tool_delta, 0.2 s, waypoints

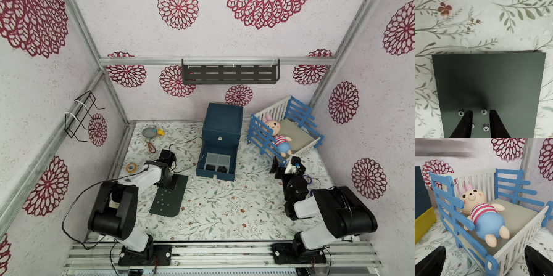R 368 739 478, 14 4 99, 99 1 -14, 94. L -184 852 410, 2 97 22, 98 3 -20, 20. Camera 882, 0 77 64, 100 0 0

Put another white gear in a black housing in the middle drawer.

R500500500500500500500 L499503505497497500500
